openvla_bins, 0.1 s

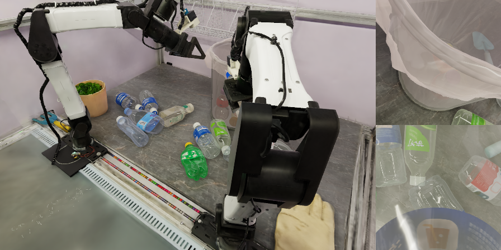R 149 -50 586, 8 48 88, 97 -24 4, 54. L 22 -249 771, 77 30 57, 48 31 -82, 91. Camera 577, 0 -78 -63

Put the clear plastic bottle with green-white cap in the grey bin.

130 119 127 134 129 128 36 124 132 131 123 121 133 255
